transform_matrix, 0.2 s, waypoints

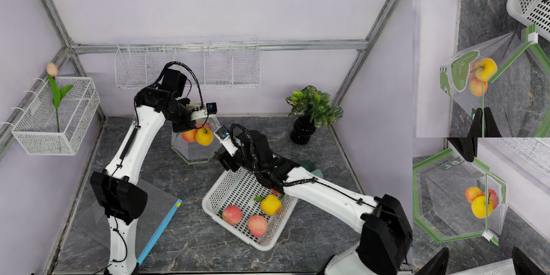R 383 -8 231, 75 47 -46, 63 -71 31, 75. L 458 103 275, 45 -37 -82, -89 -10 -44, 1. Camera -113 62 872, 64 -1 -77, -1 -100 0
right matrix: 0.185 0.633 0.752 0.383 0.527 -0.710 0.468 -0.008 0.829 0.310 -0.465 0.231; gripper: 0.075
left matrix: -0.081 -0.891 0.446 0.458 -0.924 -0.102 -0.369 0.103 0.374 -0.442 -0.815 0.275; gripper: 0.001

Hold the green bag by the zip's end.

right matrix: 0.510 0.611 0.605 0.374 0.163 -0.760 0.629 -0.032 0.844 -0.222 -0.488 0.231; gripper: 0.069
left matrix: -0.080 -0.891 0.446 0.458 -0.924 -0.102 -0.369 0.103 0.375 -0.442 -0.815 0.275; gripper: 0.000
